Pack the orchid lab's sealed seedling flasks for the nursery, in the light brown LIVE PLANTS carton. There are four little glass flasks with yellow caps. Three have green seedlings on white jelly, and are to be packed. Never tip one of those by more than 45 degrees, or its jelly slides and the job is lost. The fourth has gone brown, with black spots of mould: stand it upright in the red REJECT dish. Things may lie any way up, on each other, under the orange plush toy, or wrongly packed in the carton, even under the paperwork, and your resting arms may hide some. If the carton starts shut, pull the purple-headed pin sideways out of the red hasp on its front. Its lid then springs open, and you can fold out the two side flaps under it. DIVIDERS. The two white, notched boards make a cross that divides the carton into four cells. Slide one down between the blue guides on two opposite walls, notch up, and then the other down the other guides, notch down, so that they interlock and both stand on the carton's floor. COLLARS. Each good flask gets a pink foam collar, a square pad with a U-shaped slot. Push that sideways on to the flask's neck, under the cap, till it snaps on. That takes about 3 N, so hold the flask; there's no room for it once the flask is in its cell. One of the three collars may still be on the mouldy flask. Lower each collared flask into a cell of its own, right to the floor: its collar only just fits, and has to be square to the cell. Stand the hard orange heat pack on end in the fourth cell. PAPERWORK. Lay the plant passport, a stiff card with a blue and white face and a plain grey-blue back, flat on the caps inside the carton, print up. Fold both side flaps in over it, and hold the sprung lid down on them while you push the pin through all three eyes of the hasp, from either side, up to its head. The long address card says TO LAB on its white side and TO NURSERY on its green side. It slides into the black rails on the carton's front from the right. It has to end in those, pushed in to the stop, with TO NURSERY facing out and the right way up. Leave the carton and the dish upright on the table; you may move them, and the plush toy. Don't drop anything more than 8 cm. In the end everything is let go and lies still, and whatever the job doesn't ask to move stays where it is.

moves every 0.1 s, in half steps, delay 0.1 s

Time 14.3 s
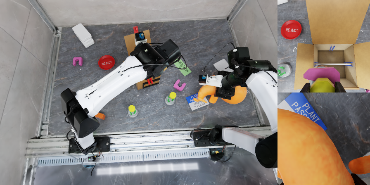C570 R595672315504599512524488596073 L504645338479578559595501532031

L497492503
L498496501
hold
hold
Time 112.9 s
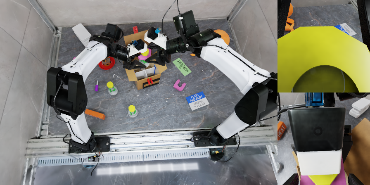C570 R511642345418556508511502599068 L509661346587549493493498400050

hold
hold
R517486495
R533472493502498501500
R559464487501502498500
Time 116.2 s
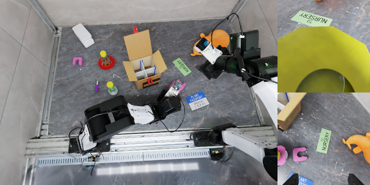C570 R568641334473579555566473571068 L547697320545554571585499447050

L492514529518478491490
L489506528517480493490
L486506525515480496490
L483506521514482498490
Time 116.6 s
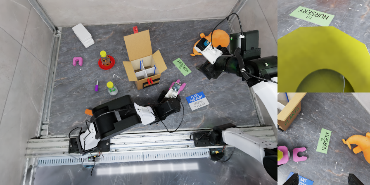C570 R568641334473579555566473571068 L548699321545552573586498448050

L481504522512482499490
L481504520513482501490
L481504520513482501490
L481506520513482501490
L481504520513482501490
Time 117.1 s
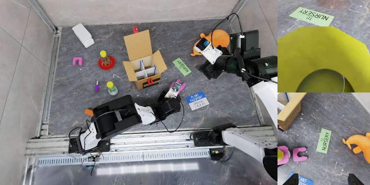C570 R568641334473579555566473571068 L548699321545551573586497449050

L480504518511482501490
L481504514507486504490
L482504511505488505490
L485504506503492503490
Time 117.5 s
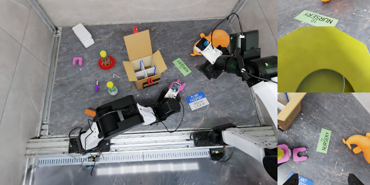C570 R568641334473579555566473571068 L547699323542548577588499453050

L488504503503494503490
L492502502
L496502499
hold
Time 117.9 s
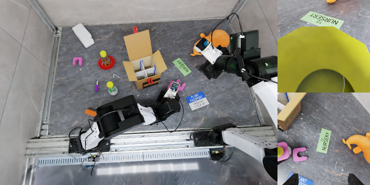C570 R568641334473579555566473571068 L546699324539547579590500456050

L499502498
hold
L499504498
hold
L499502498
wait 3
R486514494494484500500 L499502498498502501525
R471530487488466501500 L499502498498502501525
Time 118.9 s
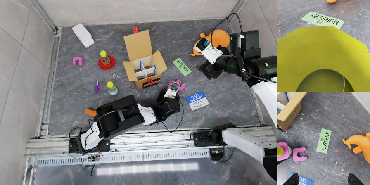C570 R568641334472579555565473571068 L546699324539547579590500456051

R451550474484436502500 L492496488498500501522
R435568462478414504500 L483490478
R420572452477396507500 L469488457
R409570445477386508500 L461478443500498500500
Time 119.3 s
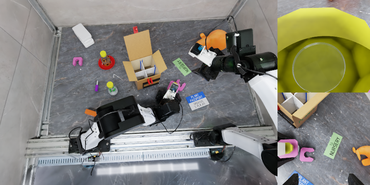C570 R561648331457582537539480590068 L543701321538549578589502455073

R411568442478388510500 L461464436499496498500
R413562444479392512500 L462460434499496498500
R425558449480406510500 L461454434498498501500
R439560453479418508500 L457454437499500504500
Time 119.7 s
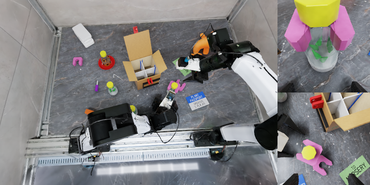C570 R550660327445584502492492599068 L539697309539550577589502454073

R460554463485444506500 L473450435490520509500
R475548470490466507500 L490452430483540513500
R487532470489482505500 L505434436478552510500
R493526467487488504500 L514420440477560508500
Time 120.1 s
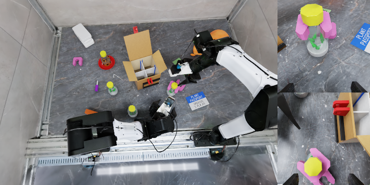C570 R546666326446583490472494596068 L537687299548553569582501443073

R493522469486490502500 L511436451483552507500
R494518471484492502500 L508456462487540504500
R492516471484494502500 L506482477491524505500
R494516471484494502500 L504492486495514504500
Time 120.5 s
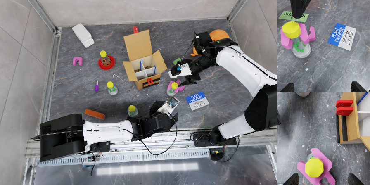C570 R547667326446583489471493595068 L538679292560559554568497427073

R494516473484494502500 L505488495498508501500
R494516471484494502500 L508482498499506496500
R495514474486494502500 L508480500499506496500
R496508480490496501500 L508478500499504496500
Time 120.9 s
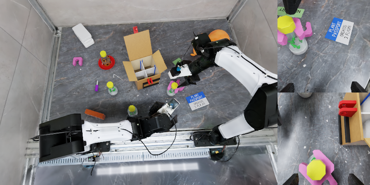C570 R546669324445582485469497595068 L538680292560561552567498426073

R499502488 L507478502
R500500494 L505480505
L503488503
hold
